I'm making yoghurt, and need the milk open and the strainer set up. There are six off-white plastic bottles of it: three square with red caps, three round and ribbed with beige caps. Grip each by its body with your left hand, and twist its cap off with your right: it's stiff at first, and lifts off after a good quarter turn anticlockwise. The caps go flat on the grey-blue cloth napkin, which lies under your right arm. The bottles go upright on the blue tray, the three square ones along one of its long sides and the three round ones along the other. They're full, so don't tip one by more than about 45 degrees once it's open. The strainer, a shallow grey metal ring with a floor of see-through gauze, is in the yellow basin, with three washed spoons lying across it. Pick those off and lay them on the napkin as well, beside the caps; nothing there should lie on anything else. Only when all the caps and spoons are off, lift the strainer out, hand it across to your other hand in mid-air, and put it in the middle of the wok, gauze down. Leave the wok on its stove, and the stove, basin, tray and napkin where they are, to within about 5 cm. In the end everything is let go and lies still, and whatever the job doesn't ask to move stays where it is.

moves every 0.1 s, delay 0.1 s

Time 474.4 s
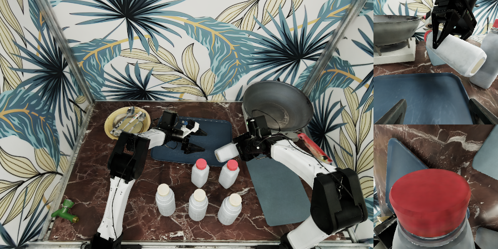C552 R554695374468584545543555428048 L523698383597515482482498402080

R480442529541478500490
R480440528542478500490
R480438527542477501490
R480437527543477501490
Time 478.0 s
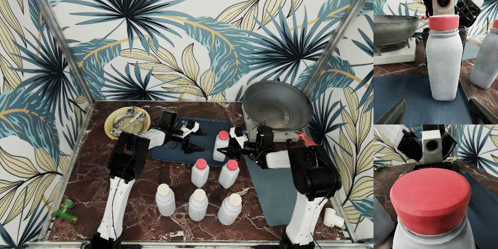C552 R537694378405519525526505596048 L523698383597515482482498402080

R501503506504501499490
R501504506504502499490
R502504506503502499490
R502503506503502499490
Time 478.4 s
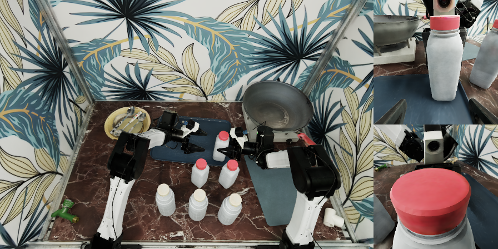C552 R537694378405518524525504597048 L523698383597515482482498402080

R502503506502502499490
R501503506502502499490
R501503506502502499490
R501503506502502499490
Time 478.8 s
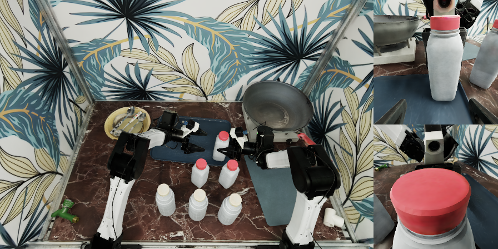C552 R537695378405518524525504597048 L523698383597515482482498402080

R502503506502502499490
R501503505
R501503505
R501503504
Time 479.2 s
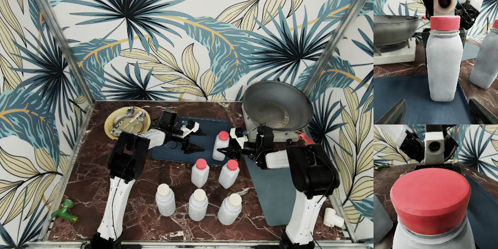C552 R537695379404517524524502597048 L523698383597515482482498402080

R501503503
R501503502
R501503502
R501503502
R501503502
R501503502
R501503502
R501503501
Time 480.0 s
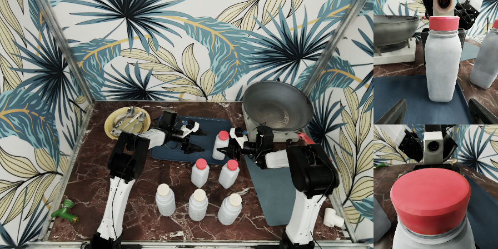C552 R537695379405517525525500597048 L523698383597515482482498402080

R501502500
R500502500
R500502500
R500502500
R501502500
R501502500
R501502500
R500502500
R500502500
R500500500498501499539 L503502499
R501497500498501499539 L507503498
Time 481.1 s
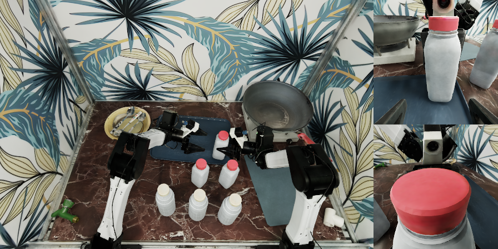C552 R537695379405518525526500597050 L523698383597515482482498402080

R505485498498500500532 L513505496500501499500
R507462491502495503500 L516508496
R508446488501498504500 L519511494500502499500
R508432488500502504500 L520516493
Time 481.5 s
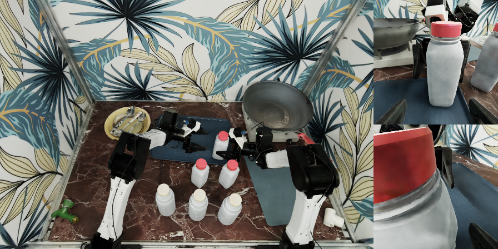C552 R540699381409526532535507594085 L526696383597513481481500402080

R506429487498506505500 L519521494498501500500
R505437485493508505500 L519525496
R504449484489511505500 L518529497496499501500
R502454484487512505500 L519532497496499501500
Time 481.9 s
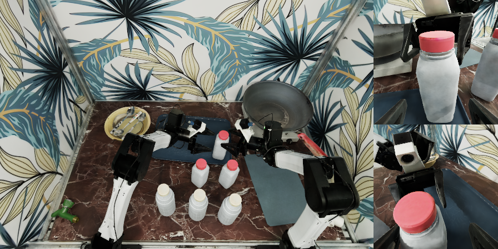C552 R544685381415530543547509588085 L532695381597511478478502403080

R501458484487513505500 L519531497497498501500
R497459484488513505500 L519530498497498501500
R494462485488513505500 L520529499498497501500
R494462488489514505500 L520529499498497501500
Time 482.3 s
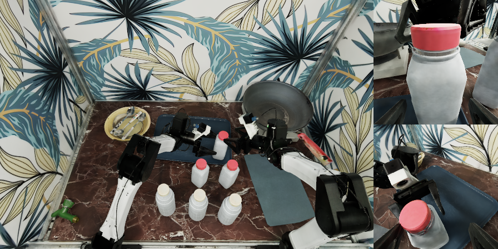C552 R547679380426540554564520574085 L537698379597509476476501403080

R493460491490514506500 L514526501498496501500
R492457494491515506500 L509524503498496501500
R491457494492515507500 L504522505498496501500
R490458494492516507500 L503523504498496502500
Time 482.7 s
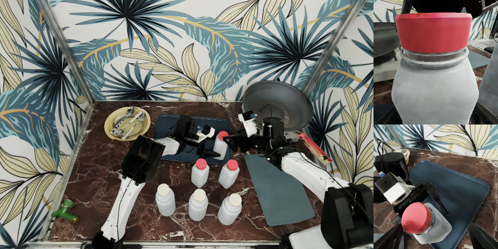C552 R548677379439552561579527556085 L541699377597508475475501403080

R490459494492516507500 L502524504498496502500
R490460495493517507500 L502524504497496503500
R490460496493517508500 L501522503497497503500
R489462496493517508500 L501514502498498502500
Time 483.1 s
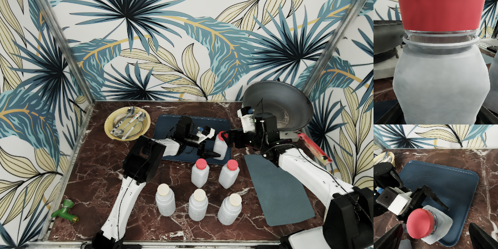C552 R547674378455562564589529535085 L541702378597509477477500403080

R489465497492518508500 L500505501
R488470497491518508500
R488476497489518508500 L500498500
R488478496489519508500 L500498499
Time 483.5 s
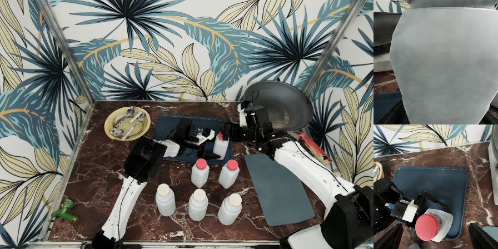C552 R546669379471569566595528513085 L541705379597510479479498402080

R488478496489519508500 L500498499
R487478495489519509500 L500498499
R488480495489519509500 L500498499
R488482494489520509500 L500498499
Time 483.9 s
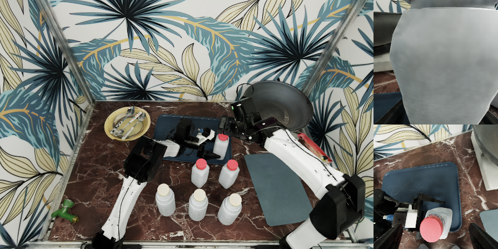C552 R545667380487577562596525490085 L541705379597510479479498402080

R488484493488520508500 L500498499
R488486492488521508500
R489489491488521508500
R490493489487521508500
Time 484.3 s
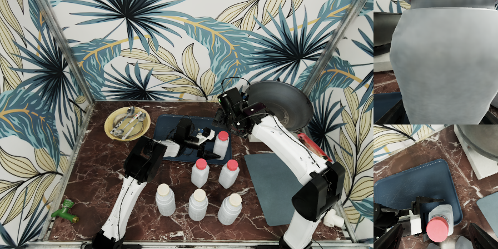C552 R543665381501584554592520467085 L541705379597510479479498402080

R491496487487521508500
R491498487487522508500
R492503485487522507500
R492505485487520507500
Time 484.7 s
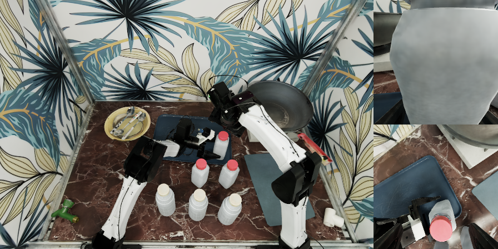C552 R542666382513589543583514447085 L541705379597510479479498402080

R493503484489515507500
R493502484492510508500
R493499484495506508500
R492498487496504508500
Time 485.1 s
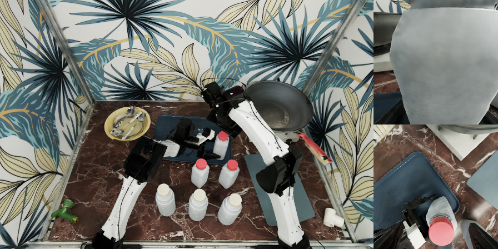C552 R542670382520592533575507435085 L541705379597510479479498402080

R490500490497502508500
R488501492498502508500
R488502493498502509500
R487500494498501509500
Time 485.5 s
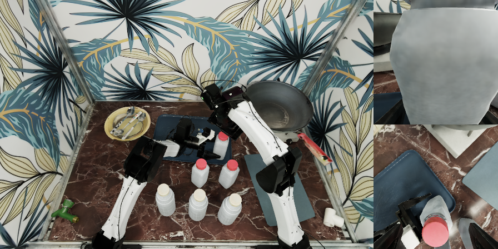C552 R543672380522593530574503433085 L541705379597510479479498402080

R486497495499501510500
R486495496500501510500
R486494496500501510500
R486494495500501510500
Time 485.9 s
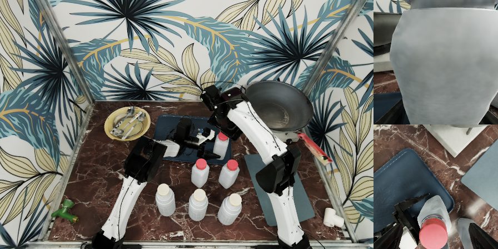C552 R543673380523593528574502433085 L541705379597510479479498402080

R486493495501501510500
R486493496500501510500
R488494496500501509500
R491493496501500508500
R494494497501500505500
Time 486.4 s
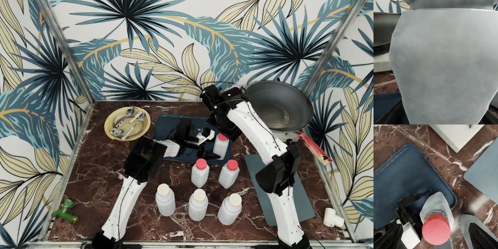C552 R541673379519594527573505432085 L541705379597510479479498402080

R497494498501500503500
R499493499
R501494499
R502494500
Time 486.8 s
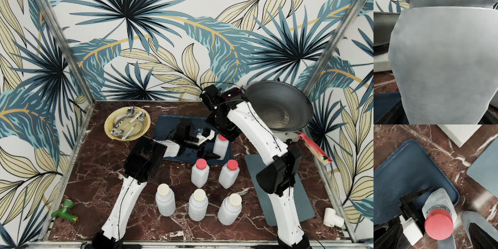C552 R539673378516595527573507432085 L541705379597510478479498402080

R502495500
R501498500
hold
hold
